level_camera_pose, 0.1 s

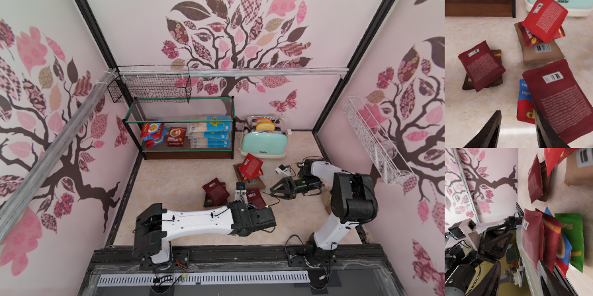R 215 723 349, -96 23 -14, 23 97 2, 47. L 63 724 289, 2 75 66, 100 -2 -1, 42. Camera 883, -1 77 64, 100 1 0
R554681337404523486523597502047 L516681322502575566600498499042

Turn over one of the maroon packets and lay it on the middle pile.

R554682337404523486523597503047 L516681322502575566600498499037
